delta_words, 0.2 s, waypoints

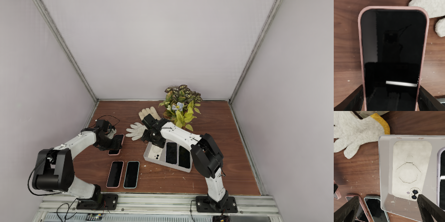R -106 774 415, -28 94 17, 92 32 -24, 85. L -349 828 409, 14 97 18, 99 -14 -3, 74. Camera 880, -2 76 65, 100 2 0

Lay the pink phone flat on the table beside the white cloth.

R right 20 down 21 near 4 tipnear 5 cw 1 tipright 12 L left 12 down 6 near 4 tipaway 2 ccw 2 tipleft 8 close 41
